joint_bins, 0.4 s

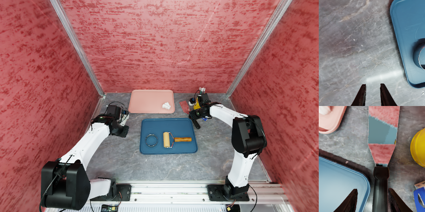R joints 11 115 82 -32 -7 -9, 458 -192 61, 38 19 -90, 38 -92 -3, 43. L joints -3 80 57 -48 4 11, 296 271 117, 31 -9 -95, -27 -96 0, 19. Camera -52 59 797, 63 -1 -77, 0 -100 1

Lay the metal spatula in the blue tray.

128 127 126 129 128 128 129 128 128 128 128 128 128 56
